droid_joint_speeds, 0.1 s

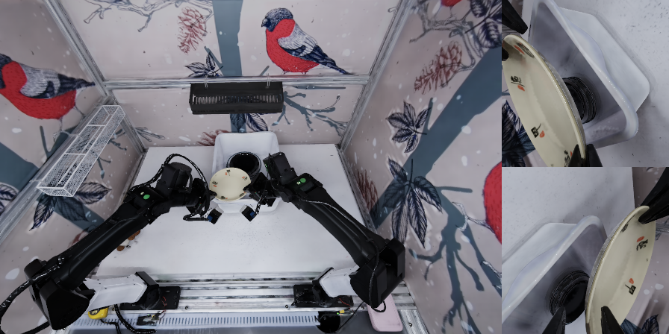R joints 33 78 74 -42 -19 -110, 283 -51 252, 35 64 -69, 34 60 72, 30. L joints -34 71 67 -39 12 100, 276 75 249, 47 -56 -68, -45 52 -73, 4. Camera -121 -63 877, 64 1 -77, -1 -100 -2

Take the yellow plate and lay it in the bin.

[0.01, 0.00, -0.02, 0.02, 0.01, 0.00, 0.68, 0.00, 0.00, 0.00, 0.00, 0.00, 0.00, 1.00]
